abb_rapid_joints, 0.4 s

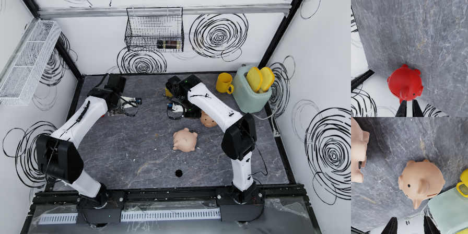R joints 36 116 111 -87 23 -41, 343 -134 182, 21 -34 -92, 95 -16 27, 32. L joints -17 95 81 -51 -21 69, 395 248 182, 47 22 -85, -86 -9 -50, 9. Camera -109 -23 915, 51 -1 -86, -3 -100 0
T_ROB_R: MoveAbsJ [36.2,115.8,110.9,-87.3,23.5,-41.0], vmax, fine, tool0;
T_ROB_R: g_MoveTo 32.5;
T_ROB_L: MoveAbsJ [-16.9,95.3,80.6,-50.5,-21.4,69.2], vmax, fine, tool0;
T_ROB_L: g_MoveTo 8.6;

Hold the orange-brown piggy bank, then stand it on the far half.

T_ROB_R: MoveAbsJ [34.6,119.8,112.4,-86.6,28.9,-36.9], vmax, fine, tool0;
T_ROB_R: g_MoveTo 33.0;
T_ROB_L: MoveAbsJ [-17.2,90.5,76.8,-45.7,-14.3,70.2], vmax, fine, tool0;
T_ROB_L: g_MoveTo 8.1;
